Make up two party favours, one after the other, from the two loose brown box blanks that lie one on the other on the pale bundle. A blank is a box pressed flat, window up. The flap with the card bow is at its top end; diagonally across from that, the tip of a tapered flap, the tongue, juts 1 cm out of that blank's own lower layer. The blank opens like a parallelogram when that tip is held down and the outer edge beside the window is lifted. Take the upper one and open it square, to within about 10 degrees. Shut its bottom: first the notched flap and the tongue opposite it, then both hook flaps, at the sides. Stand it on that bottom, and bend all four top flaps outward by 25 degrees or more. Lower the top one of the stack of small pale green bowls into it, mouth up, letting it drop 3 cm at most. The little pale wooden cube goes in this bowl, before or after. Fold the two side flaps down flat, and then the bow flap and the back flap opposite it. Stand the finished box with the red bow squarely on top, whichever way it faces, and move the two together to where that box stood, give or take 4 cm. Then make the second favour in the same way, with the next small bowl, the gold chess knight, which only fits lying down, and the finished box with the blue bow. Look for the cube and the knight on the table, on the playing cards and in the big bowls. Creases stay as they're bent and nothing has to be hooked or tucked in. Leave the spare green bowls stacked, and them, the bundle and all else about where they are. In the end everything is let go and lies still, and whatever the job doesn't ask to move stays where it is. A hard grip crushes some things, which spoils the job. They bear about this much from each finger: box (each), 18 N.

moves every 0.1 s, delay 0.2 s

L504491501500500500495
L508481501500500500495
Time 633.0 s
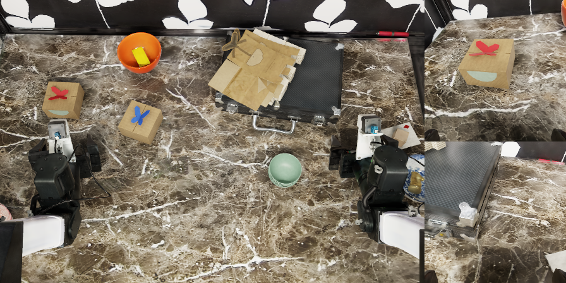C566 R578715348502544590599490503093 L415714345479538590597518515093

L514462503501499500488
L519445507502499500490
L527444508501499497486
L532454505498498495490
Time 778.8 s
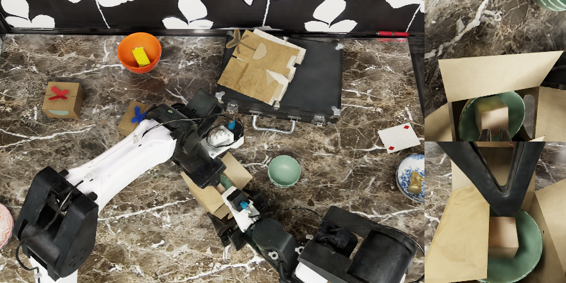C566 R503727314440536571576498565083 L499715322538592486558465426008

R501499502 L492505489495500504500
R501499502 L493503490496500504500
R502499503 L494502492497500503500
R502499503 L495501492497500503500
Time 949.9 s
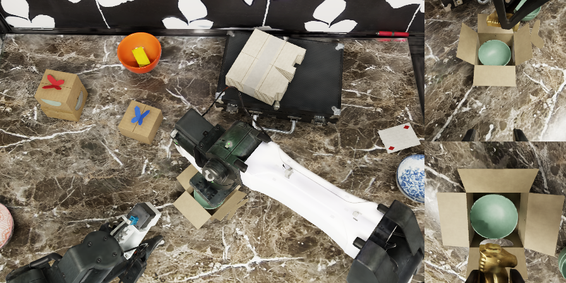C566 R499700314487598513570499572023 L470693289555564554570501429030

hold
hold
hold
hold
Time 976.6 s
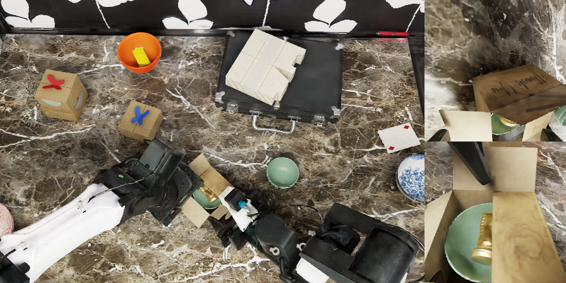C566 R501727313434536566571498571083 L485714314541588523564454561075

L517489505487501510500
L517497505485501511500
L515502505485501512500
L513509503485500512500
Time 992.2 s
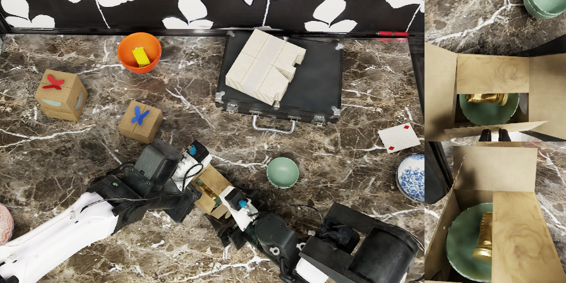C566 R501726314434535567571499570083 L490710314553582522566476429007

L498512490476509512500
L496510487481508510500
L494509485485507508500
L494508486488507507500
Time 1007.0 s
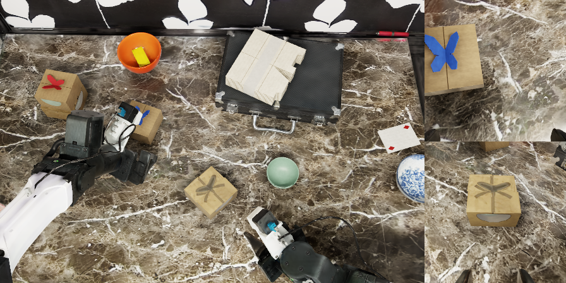C566 R517708295444551565574495567036 L455711339540576552585491448092

R497494502501500503500 L486481526521492497500
R498497501 L485488521518492498500
L488490516514493498500
L490490516513494499500
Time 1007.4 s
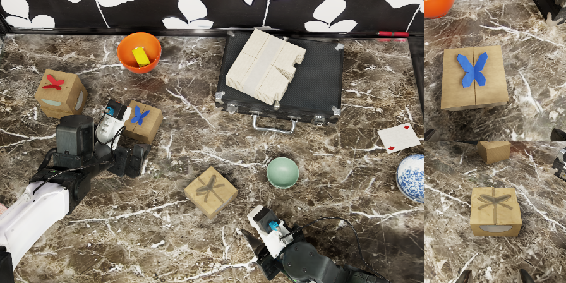C566 R515706296442546567574498567036 L451710344539565565588496452092

L490491514512494499500
L489493513512494499500
L489495512511494499500
L489494512511494499500
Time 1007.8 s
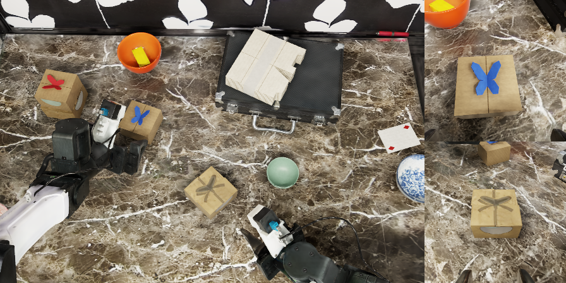C566 R515705296441546567574498567036 L449710347538560571589498455092

L490492512510494499500
L492490510509495499500
L494489508508496499500
L495491506507496499500
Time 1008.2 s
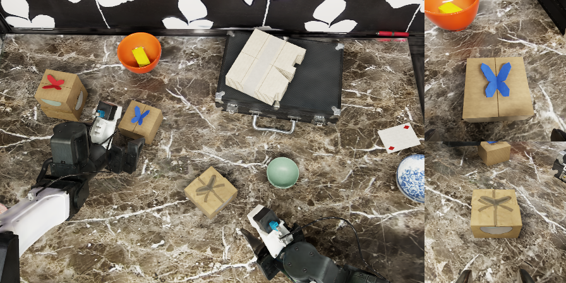C566 R515705296441546567574498567036 L447712349536556574590499457092

L495493504505496500500
L496494503505497500500
L495494503504497500500
L496494503504497500500
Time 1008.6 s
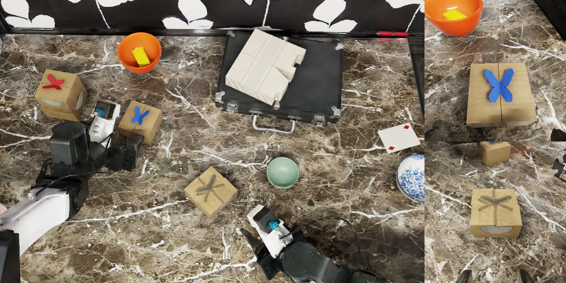C566 R515705296441546567574498567036 L447711350536554576591499458092

L497494503503498500500
L498495502
L499497501
L500498500
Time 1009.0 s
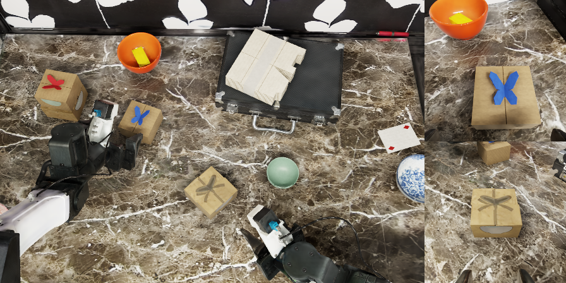C566 R515705296442546567574498567036 L446710350534552578591500460092

hold
hold
L502502499502500499500
L503505499503500499500
L505509499506500498500
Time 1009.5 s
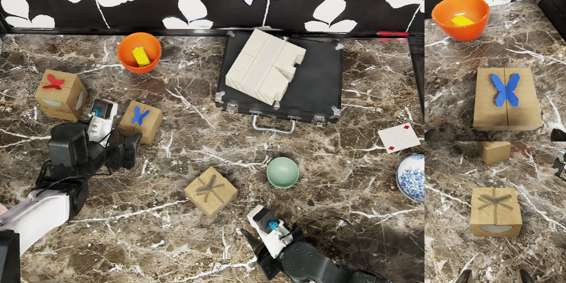C566 R515706296442547566574498567036 L446710350534551579592501460092

L508512501507500497500
L509514502508500497500
L509511503509500497500
L510505506510500497500
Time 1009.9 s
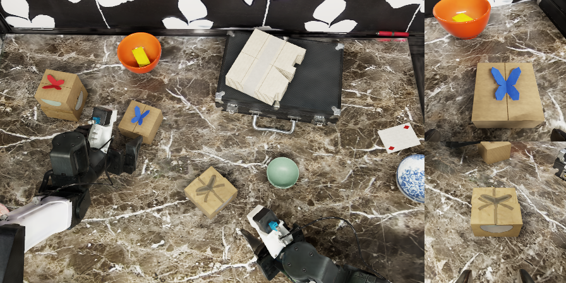C566 R515706296442547566574498567036 L446714349534548581592500461092

L510502507511500497500
L511503511510500498500
L511506513509501498500
L512507518506501498500
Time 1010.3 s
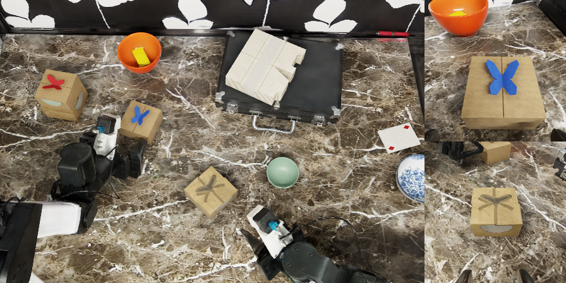C566 R515706296442547566574498567036 L447719349534542584593500462092

L511504521505501499500
L512499524505501499500
L509497519505501499500
L508501514
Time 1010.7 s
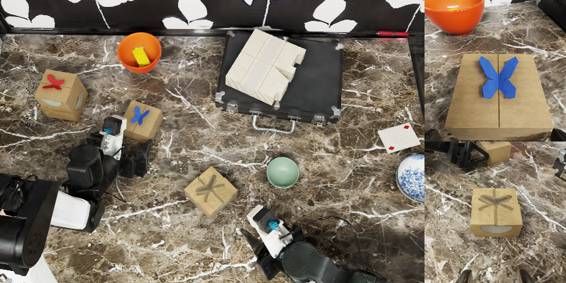C566 R515706296441546566574498567036 L450723353535538585592500462092

L508504511
L509505512
L509504513
L508505512
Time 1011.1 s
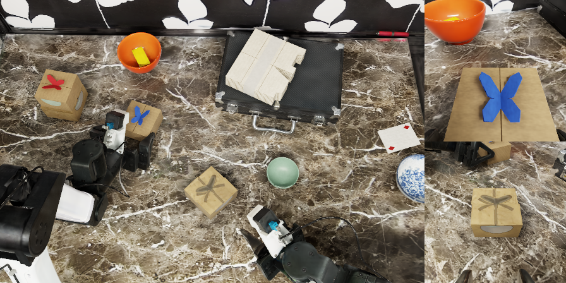C566 R515706296441546566574498567036 L451723356535536586593501462092

L508506512
L508506510
L508505507
L507503505
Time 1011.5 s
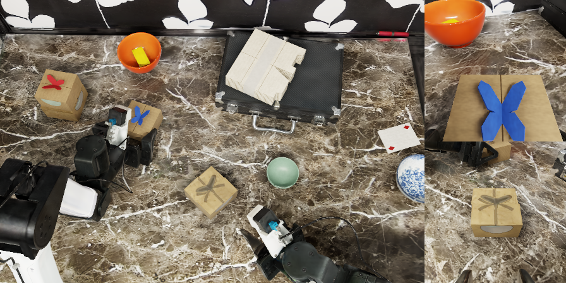C566 R515706296441546566574498567036 L452724359535535587593501462092

L506502504
L506502504
L506502504
L505502503
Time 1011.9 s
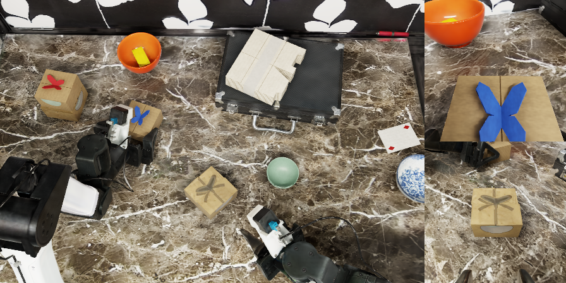C566 R515706296441546566574498567036 L452724360535535587593501462092

L503501502
L501501501
hold
hold
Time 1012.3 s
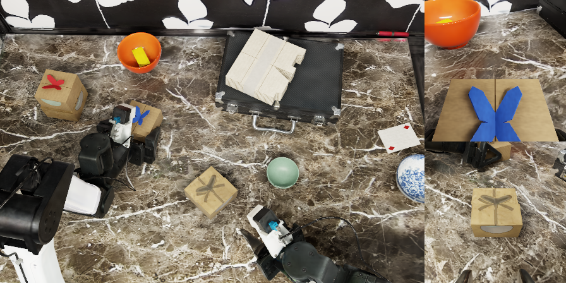C566 R515706296441546566574498567036 L454725361536535586592501461092

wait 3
L500500500500500500495
L500500500500500500495
L500500500500500500495
L500500500500500500495
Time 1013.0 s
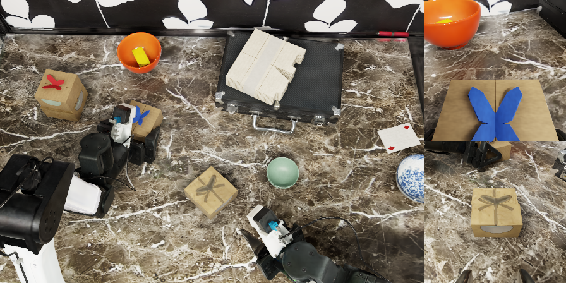C566 R515706296441546566574498567036 L454725361536535586592501461089

L500500500500500500495
L500500500500500500495
L500500500500500500495
L500500500500500500495
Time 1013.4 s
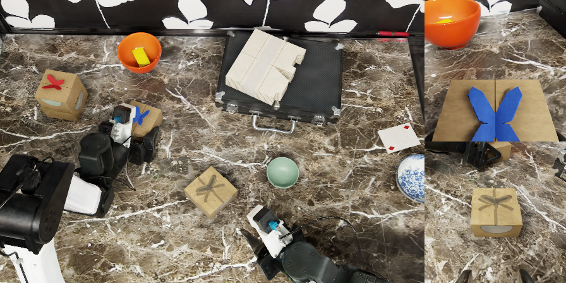C566 R515706296441546566574498567036 L454725361536535586592501461082

L500500500500500500495
hold
hold
hold
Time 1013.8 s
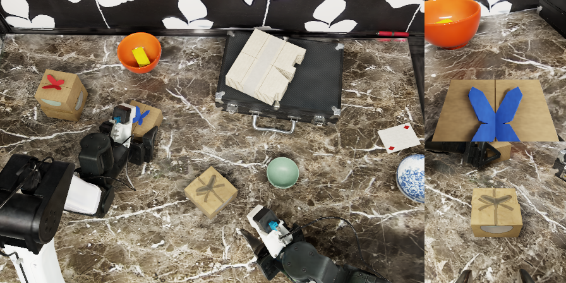C566 R515706296441546566574498567036 L454725361536535586592501461078

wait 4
L500487500
L500475500
L501453498
L502432498
L512438489501503500500
L521458479499506500500
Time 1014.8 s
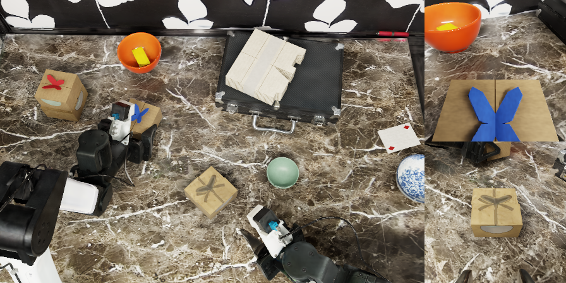C566 R515706296441546566574498567036 L454718360536536586592501461078

L525485469495508501500
L527504463493508502500
L526507460494508501500
L527504461497508501500
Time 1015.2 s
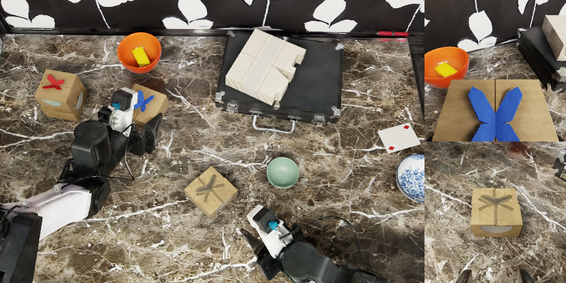C566 R515706296441546566574498567036 L461702356542532585589502455078

L517499473499506500500
L517496474500505500500
L519495472500506500500
L524496466500507500500
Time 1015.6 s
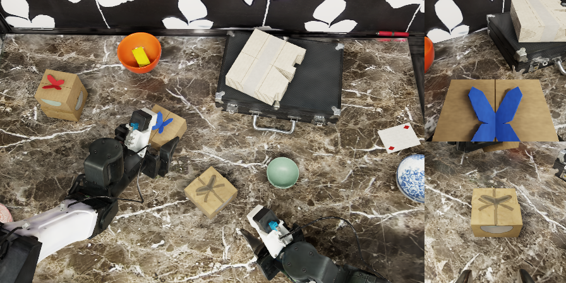C566 R515706296441546566574498567036 L470704345550536579584501446078

L519496473500506499500
L517498474500505499500
L518498473500505500500
L522497467501506500500
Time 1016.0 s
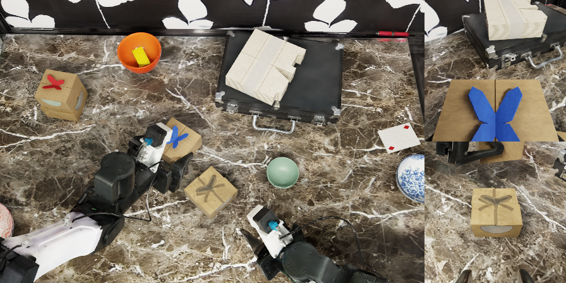C566 R515706296441546566574498567036 L478704337557536574579501439078

L517495475501505499500
L515496476501505499500
L515498477500504499500
L517498474501504500500
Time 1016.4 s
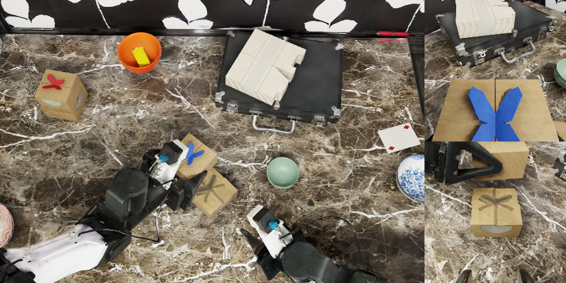C566 R515706296441546566574498567036 L486704328563536569574501433078

L517496475501505499500
L507495485
L501500491501500499500
L500503493
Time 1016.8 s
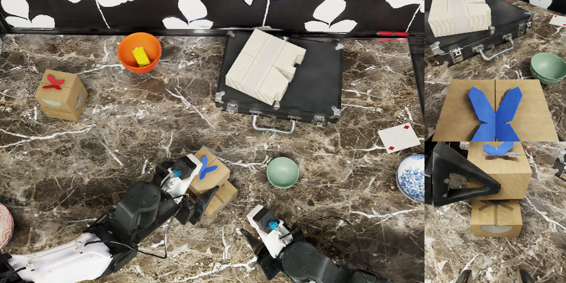C566 R515706296441546566574498567036 L492705320567537564569501428078

L501506492501501499500
L502506494
L501506495
L501504494
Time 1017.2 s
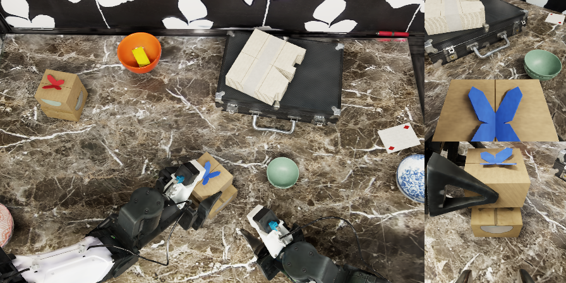C566 R515706296441546566574498567036 L493707318568537564568502427078

L501503494502501498500
L501504495
L500502497
L500499498
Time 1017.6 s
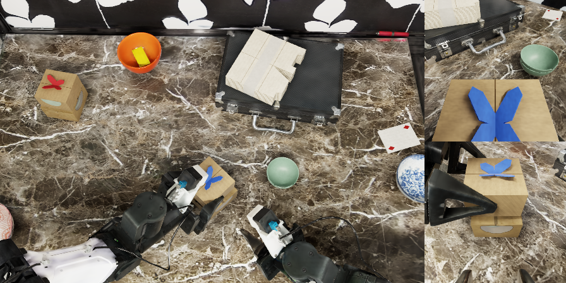C566 R515706296441546566574498567036 L494709316568537563567502426078

L498496499
L498496499
L497498498
L497498498
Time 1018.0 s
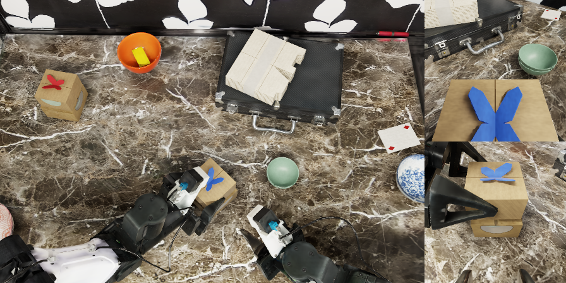C566 R515706296441546566574498567036 L495710316569536563567502426078

L498498498
L499497499
L500496500
L500496500
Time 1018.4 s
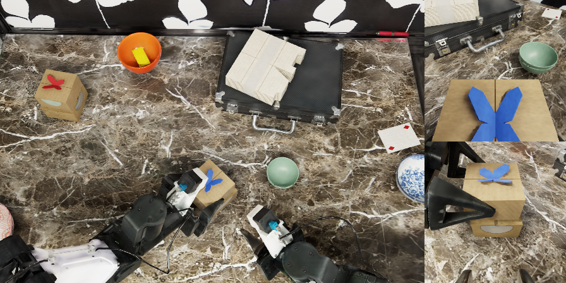C566 R515706296441546566574498567036 L494710316569536563567502426078

L500496500
L500497500
hold
hold
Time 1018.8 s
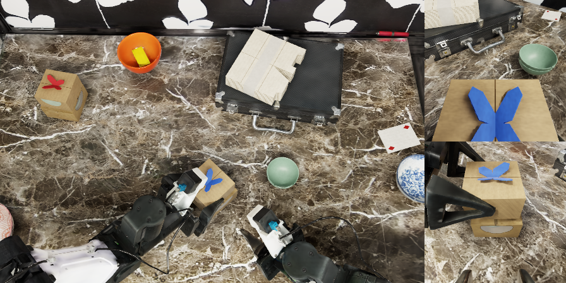C566 R515706296441546566574498567036 L494710316569535563567502426078

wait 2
L500502500
L500504500
L501506501
L502509501
L503513501
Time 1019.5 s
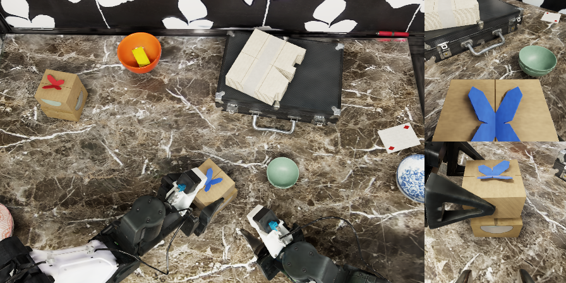C566 R515706296441546566574498567036 L494709316569535564567502426078

L503515501
L502511501
L501506501
L500504501500500500515
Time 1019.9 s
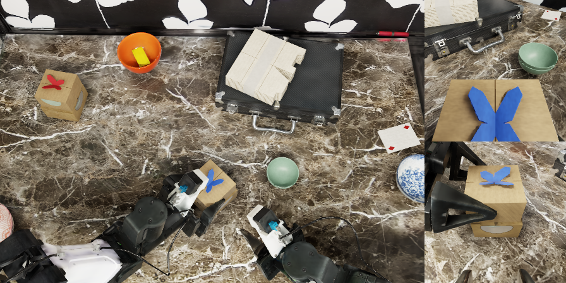C566 R515706296441546566574498567036 L495712316569535563567502426078

L500504501499500501515
L500506500499500501510
L499509500
L499508500
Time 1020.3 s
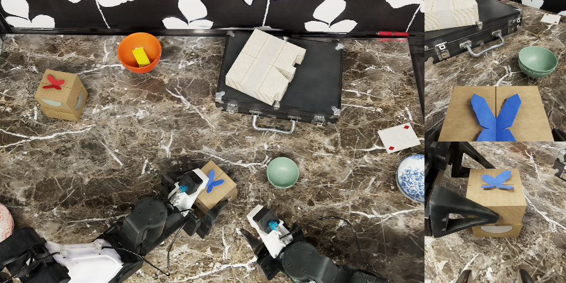C566 R515706296441546566574498567036 L495711316569533564567502426092

L499507499
L500508500
L500512500
L500516501
